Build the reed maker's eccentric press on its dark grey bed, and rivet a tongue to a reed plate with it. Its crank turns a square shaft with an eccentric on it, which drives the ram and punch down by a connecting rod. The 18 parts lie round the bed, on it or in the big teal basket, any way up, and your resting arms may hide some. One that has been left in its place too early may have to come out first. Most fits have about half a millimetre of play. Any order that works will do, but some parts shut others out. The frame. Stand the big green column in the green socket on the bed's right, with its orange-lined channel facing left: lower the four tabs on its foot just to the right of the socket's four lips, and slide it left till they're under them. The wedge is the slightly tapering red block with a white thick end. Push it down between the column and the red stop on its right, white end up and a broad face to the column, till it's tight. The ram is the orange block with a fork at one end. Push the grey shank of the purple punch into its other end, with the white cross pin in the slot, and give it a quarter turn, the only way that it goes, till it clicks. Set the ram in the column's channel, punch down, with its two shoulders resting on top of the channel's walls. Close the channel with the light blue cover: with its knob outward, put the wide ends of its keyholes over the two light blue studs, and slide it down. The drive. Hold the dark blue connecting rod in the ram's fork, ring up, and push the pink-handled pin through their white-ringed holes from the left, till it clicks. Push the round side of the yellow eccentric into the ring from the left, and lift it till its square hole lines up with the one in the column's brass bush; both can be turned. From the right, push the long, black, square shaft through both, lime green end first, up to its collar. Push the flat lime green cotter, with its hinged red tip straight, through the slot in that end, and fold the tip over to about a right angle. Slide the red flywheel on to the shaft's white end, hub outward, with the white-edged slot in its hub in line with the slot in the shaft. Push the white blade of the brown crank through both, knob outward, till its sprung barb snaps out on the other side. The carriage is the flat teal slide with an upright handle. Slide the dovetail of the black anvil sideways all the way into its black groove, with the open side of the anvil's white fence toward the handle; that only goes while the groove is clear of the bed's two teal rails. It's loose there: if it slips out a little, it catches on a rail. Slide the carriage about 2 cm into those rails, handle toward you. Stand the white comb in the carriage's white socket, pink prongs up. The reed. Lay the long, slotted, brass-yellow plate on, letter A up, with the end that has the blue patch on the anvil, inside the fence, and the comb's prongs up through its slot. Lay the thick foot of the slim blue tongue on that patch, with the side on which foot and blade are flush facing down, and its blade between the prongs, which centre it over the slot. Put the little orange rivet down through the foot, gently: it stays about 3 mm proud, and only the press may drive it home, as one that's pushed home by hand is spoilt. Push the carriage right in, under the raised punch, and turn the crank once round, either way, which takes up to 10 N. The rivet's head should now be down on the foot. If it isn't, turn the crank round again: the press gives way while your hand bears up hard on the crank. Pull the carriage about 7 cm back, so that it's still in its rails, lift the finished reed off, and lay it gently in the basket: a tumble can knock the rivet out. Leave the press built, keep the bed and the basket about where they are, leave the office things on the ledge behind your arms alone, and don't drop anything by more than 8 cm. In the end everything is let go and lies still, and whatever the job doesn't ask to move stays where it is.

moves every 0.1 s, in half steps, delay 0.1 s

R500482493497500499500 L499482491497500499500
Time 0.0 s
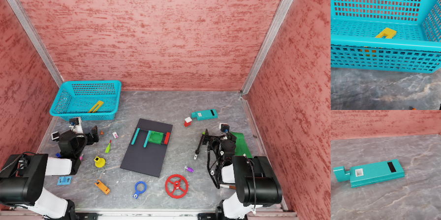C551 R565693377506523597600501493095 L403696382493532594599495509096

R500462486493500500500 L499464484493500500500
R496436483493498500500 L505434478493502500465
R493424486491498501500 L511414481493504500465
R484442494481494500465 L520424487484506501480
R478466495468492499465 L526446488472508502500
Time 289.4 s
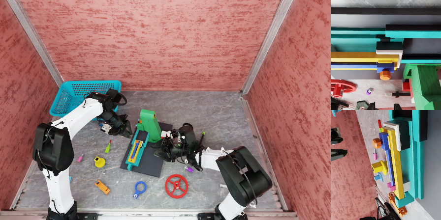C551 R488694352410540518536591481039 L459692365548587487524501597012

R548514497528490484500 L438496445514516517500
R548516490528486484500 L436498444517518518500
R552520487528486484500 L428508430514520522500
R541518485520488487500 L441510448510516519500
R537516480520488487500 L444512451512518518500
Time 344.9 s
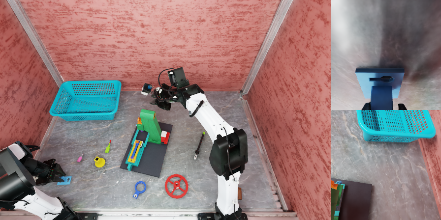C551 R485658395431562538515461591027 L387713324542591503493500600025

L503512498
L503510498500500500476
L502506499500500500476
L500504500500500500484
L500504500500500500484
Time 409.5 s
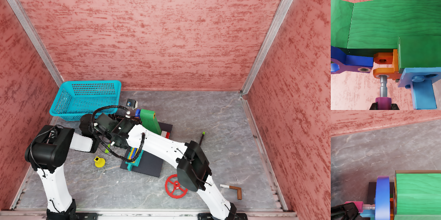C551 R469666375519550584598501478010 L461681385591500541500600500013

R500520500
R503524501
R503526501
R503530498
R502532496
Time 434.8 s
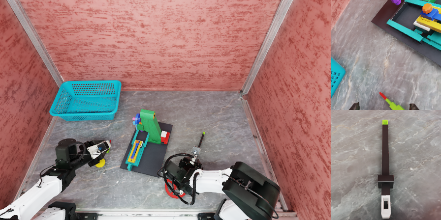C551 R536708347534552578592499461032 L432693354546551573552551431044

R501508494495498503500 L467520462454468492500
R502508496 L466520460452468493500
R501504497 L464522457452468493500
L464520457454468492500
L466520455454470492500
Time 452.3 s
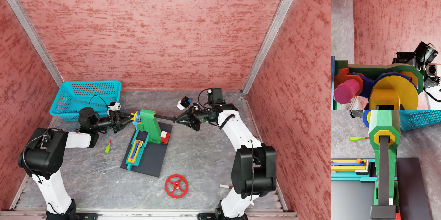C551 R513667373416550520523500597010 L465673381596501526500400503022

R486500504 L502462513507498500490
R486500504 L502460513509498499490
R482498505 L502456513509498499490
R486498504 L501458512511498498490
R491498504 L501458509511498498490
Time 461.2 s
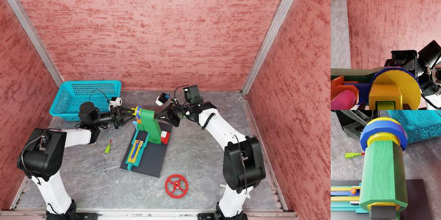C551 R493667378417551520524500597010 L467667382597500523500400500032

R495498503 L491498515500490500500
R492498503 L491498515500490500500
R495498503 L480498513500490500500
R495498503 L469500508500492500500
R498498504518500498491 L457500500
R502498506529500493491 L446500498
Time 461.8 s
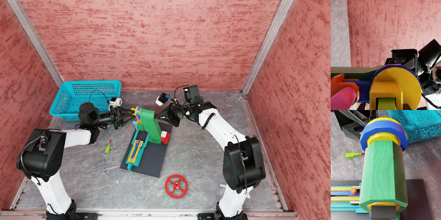C551 R493667378417551520524500597010 L465667382597500525500400500032

R502498506542502491491 L442498493
R502498506552502487491 L445496489
R502496506556502487491 L463494488
R502496506554502488491 L480496492
R502496506554502488491 L496496493
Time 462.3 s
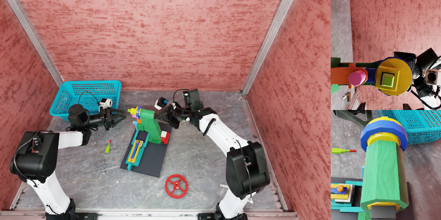C551 R493667378419550532523476594010 L456667381596500527500400499032

R502496506553502486491 L498498497
R501498504552502487491
R501500502549500487491
R501500502537500490491
R501498502524500493491
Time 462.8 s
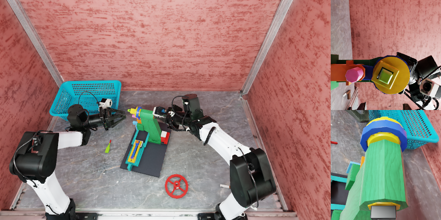C551 R493667378422545544520451585010 L456667380597499526500400499032

R501498502517502496514
R501500502512502497513
R501500502511502498511
R507498503509502499500
R507498500506502498500
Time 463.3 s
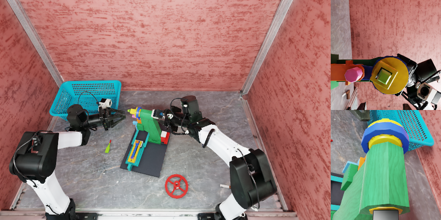C551 R492667378423544546519447583022 L455667380597499526499400499032

R507498500
R517494496
R526490492
R536484486
R544480480
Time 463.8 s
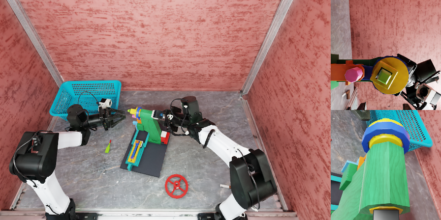C551 R492668377423543546519446582022 L455667380597499526499400499032

R544474476
R539476479
R534480480
R532488479
R534488480
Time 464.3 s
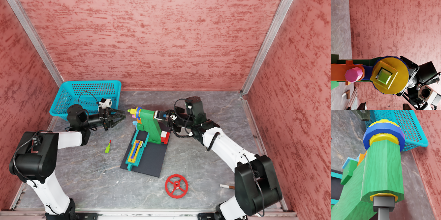C551 R496665375423543547519444581022 L455667380597499526499400499032

R536486479
R536484479
R533484478
R528488481
R522492483
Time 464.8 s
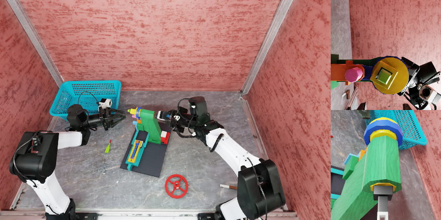C551 R499663374423542548519444581022 L455667380597499526499400499032

R522494486
R520494487
R520494487
R520494487
R517492489
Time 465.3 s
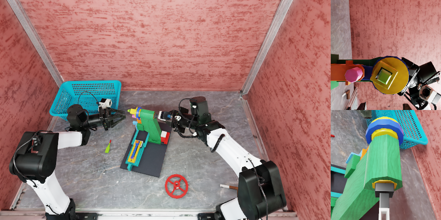C551 R500663373423543547519445581022 L455667380597499526499400499032

R509494492
R504500495
R502504499
hold
hold
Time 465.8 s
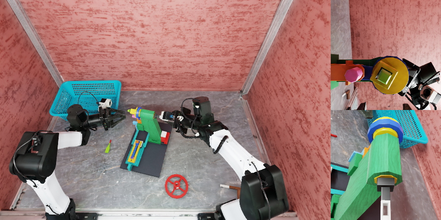C551 R501662372423543547519446582022 L455667380597499526499400499032

hold
R508508487488512496528 L493518493505492511508
R516516473475522490528 L486534486512484521508
R525520462465532487515 L476550475514478532505
R531522456461538485500 L472558473516474539500
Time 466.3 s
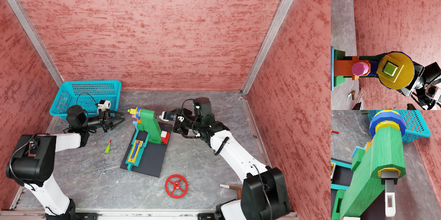C551 R504663369427549548523451584049 L454669377595504531506400494040

R531528453457542483500 L469568475515472545500
R532532455455546482500 L469576475513474549500
R532532457456548481500 L470578477511476550500
R533526459459548482500 L469576475510476551500
R532518462462548482500 L469574475509478554500
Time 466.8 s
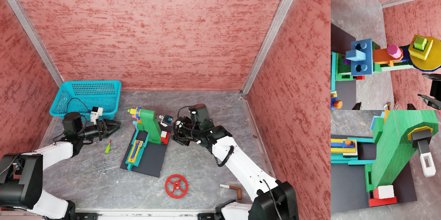C551 R508670359444569546538471588049 L448678371585524547534407487040

R531514463463548484500 L469570475509480554500
R530516461465546483500 L467566476510482556500
R527518461463546481500 L470566472509484557500
R526522459463546481500 L468564473507484558500
R523524458463546481500 L467560476507486558500
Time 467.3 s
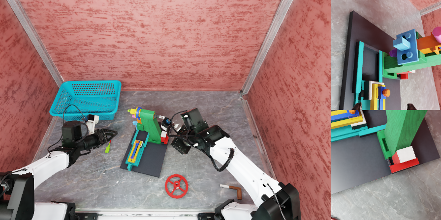C551 R512673350462584540556486582049 L442688366567544559564424485040

R521534460461546480500 L466560477504486557500
R520540458460546479500 L463560477504488557500
R518540459461546478500 L460558476505488559500
R517538457461546478500 L458554477505488559500
R515538457462544479500 L458550477504490560500
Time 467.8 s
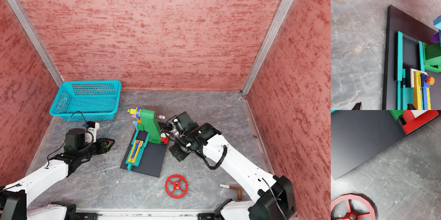C551 R514681341479595524573499568049 L437696360545560566586450486040

R512538456464544478500 L457548478504490560500
R511540455463544477500 L455548479504490560500
R508540454463542477500 L454548478502492561500
R506540455461542478500 L455544479503492558500
R502542453462542479500 L457538478503494558500
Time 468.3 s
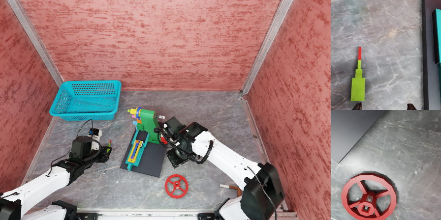C551 R515689333493600505587504548049 L431704356522569569598482487040

R500540452462538479500 L466526484501494542500
R496536454466534482500 L476514492502496528500
R499532458469530482500 L483506499500496514500
R501520468478520485500 L490506499499496510500
R503518472481516486500 L494506499497498507500
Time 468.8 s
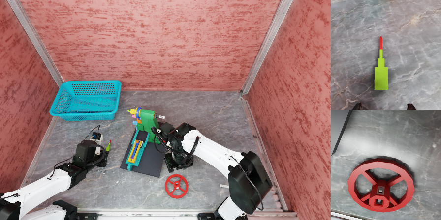C551 R514696327499599488596505529049 L428706354509570570599499488040

R506518472481512486500 L496506498
R506520470480512484500 L498508497
R506522470480510484500 L499506498
R508522468480508484500 L500504500
R511522469479508483500
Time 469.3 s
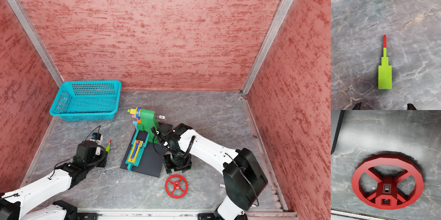C551 R512698325499598483597505522049 L427707354507571570599501489040

R512522468479508483500
R513518472482506483500 L502498503
R514512474486502486500 L502496503
R515510476488500486500 L502496503
R516510477488498486500 L502494503
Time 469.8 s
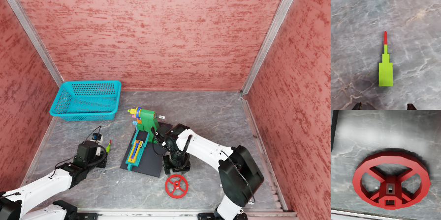C551 R512699324499598479598505518049 L427708353507572569599501489040

R516510477488498486500 L502494503
R516510477488498486500 L502494503
R514508481491500487500 L502494503
R513506487493500490500 L502494503
R510502493498500494500 L502496503
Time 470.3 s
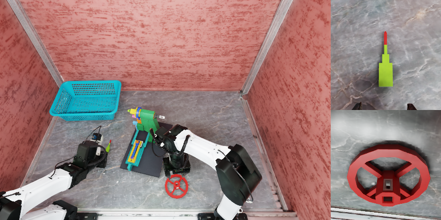C551 R513700322504597474598501518049 L427707354507572569599501489040

R506500498
R504500502
hold
hold
hold
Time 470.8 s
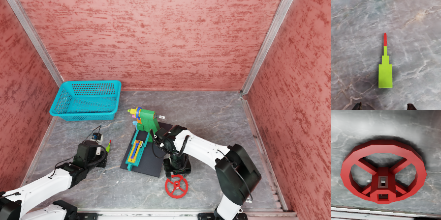C551 R514701321506596474598499518049 L427707354507572569599501489040

hold
R497512499 L502506511502500499500
R498524497 L502512521503500498500
R497534495 L503518527
R493536500 L507518532506500498500
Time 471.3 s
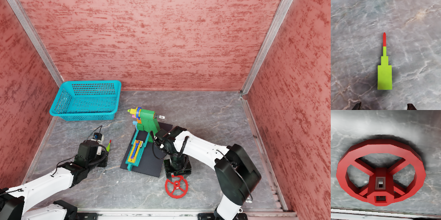C551 R515703320507596473598498519049 L427710355507573568599501488040

R489536502505500504500 L505516533508500497500
R489536502505500504500 L503514534508498497500
R489534502503500505500 L502512532508498497500
R491530504503500505500 L500508529508498497500
R489526505503502505500 L499504527508500497500
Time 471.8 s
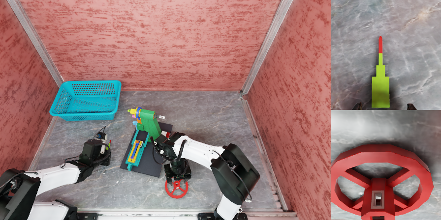C551 R515709318508596473598498519049 L429715359507572569599502488040

R491524504503502505500 L498504526505500497500
R489522502 L498506523
R491520501 L500508519
R491518501 L499506513
R492516503 L498506511
